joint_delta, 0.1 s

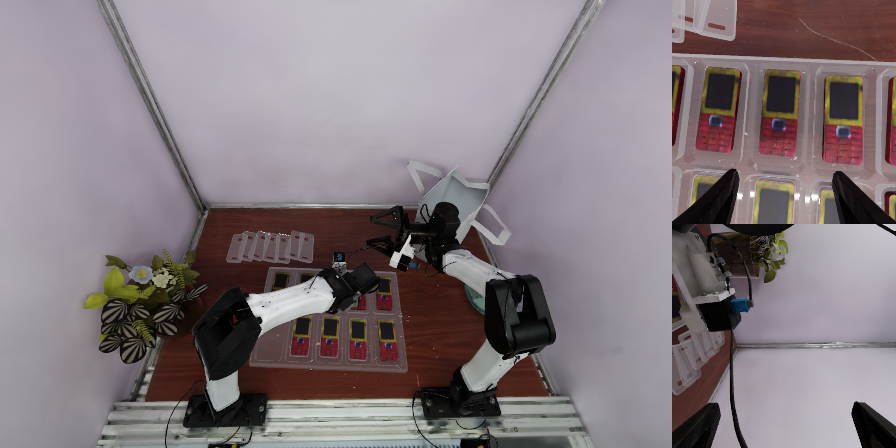R joints 9 96 60 38 -78 -88, 363 -82 290, 5 100 -1, 2 1 100, 94. L joints -56 103 77 -45 -27 -51, 278 14 110, 52 2 -85, -2 -100 -3, 69. Camera -127 56 903, 65 -5 -76, -4 -100 3

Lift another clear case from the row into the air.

L562522526529505594501
